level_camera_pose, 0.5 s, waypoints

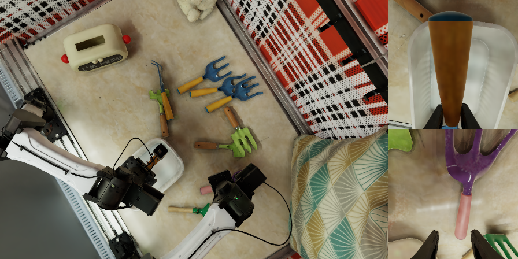R 87 818 -129, -5 100 2, 36 3 -93, 38. L -152 775 -78, 11 99 11, 71 0 -70, 18. Camera 892, 0 100 6, 100 0 0
R522705218495600502536503407038 L462694231511599511571500430018

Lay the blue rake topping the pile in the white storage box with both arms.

R523702214501600500530499405038 L462694231511599511571500430000
